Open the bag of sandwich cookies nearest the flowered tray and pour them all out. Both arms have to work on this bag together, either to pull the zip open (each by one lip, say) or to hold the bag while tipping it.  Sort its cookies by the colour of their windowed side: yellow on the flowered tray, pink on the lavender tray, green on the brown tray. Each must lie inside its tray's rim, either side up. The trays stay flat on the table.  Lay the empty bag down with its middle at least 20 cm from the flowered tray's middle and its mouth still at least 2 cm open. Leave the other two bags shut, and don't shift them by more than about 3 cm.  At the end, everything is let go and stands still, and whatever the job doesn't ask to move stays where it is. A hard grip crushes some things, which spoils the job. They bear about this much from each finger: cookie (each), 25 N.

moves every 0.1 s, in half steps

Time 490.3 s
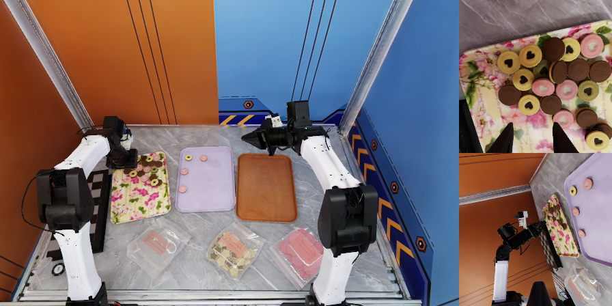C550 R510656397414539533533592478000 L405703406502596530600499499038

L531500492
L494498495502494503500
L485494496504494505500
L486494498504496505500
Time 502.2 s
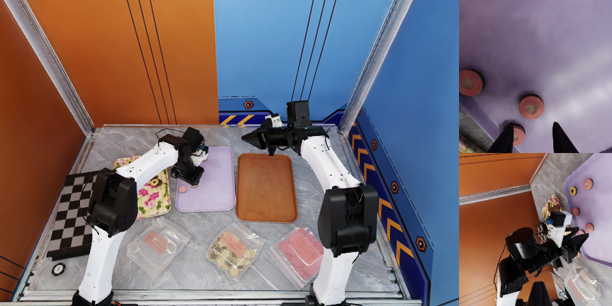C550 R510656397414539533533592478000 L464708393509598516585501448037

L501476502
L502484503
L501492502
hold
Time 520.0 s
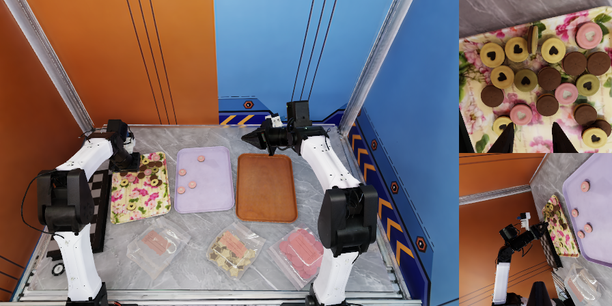C550 R510656397414539533533592478000 L405704403500596528600499501036

L500470500506500501500
L500470500506500501500
L500472503506500501500
L500482503
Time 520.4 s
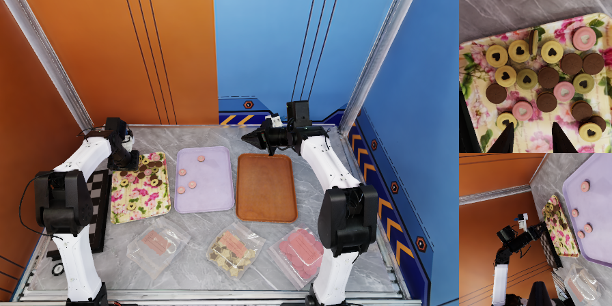C550 R510656397414539533533592478000 L405701404500595531600500501036

L500494500
L500504497
L500508497
L500508497
L500506497
L500506497
L500506497
L500506497
L500506497
L499506498
L498510497497510500500
L496514495496520501500
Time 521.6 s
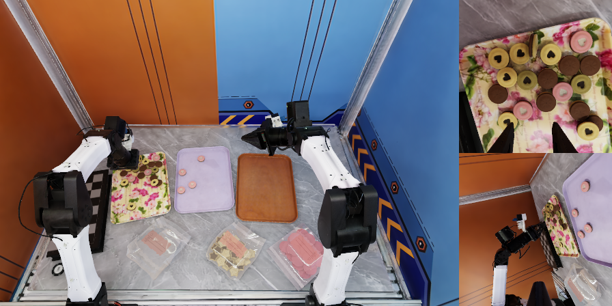C550 R510656397414539533533592478000 L405700404500595531600500500036

L491528492491550502500
L488540487487576502500
L482552483484594502500
L481560484481604502500
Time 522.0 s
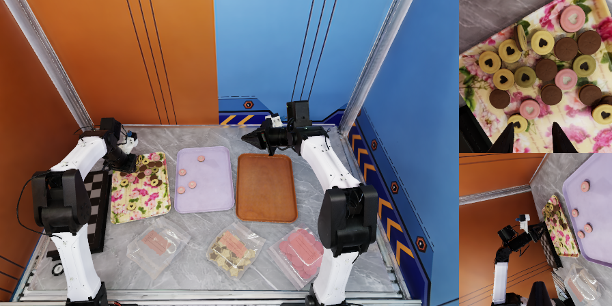C550 R510656397414539533533592478000 L403703402506597525595502469036

L490550487484590499500
L500538490489574498500
L508524491492548496500
L509516496495530494500
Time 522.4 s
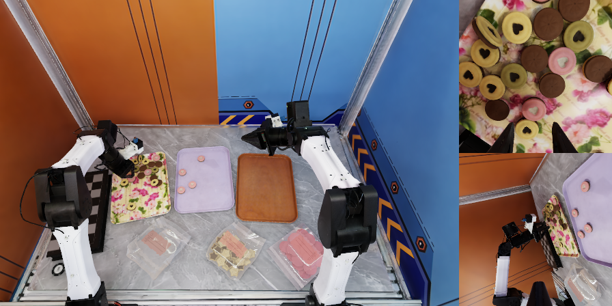C550 R510656397414539533533592478000 L402707401511598518580502440036

L506514498497516492500
L506516501497510492500
L503516500497506492500
L503516500497506492500
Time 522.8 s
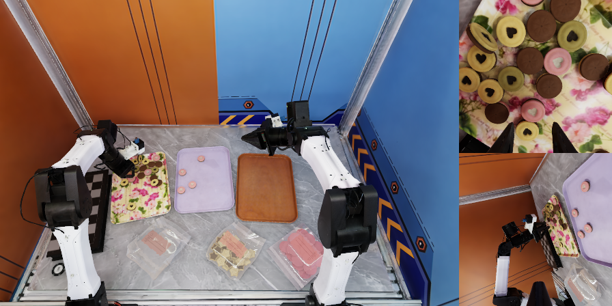C550 R510656397414539533533592478000 L402707401513598518577501437036

L501514502495504494500
L501510502
hold
hold
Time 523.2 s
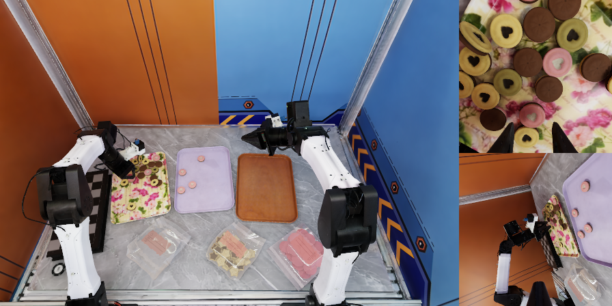C550 R510656397414539533533592478000 L403709401515598515576498436036

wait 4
L496510501
L493524500
L493534500
L495546496
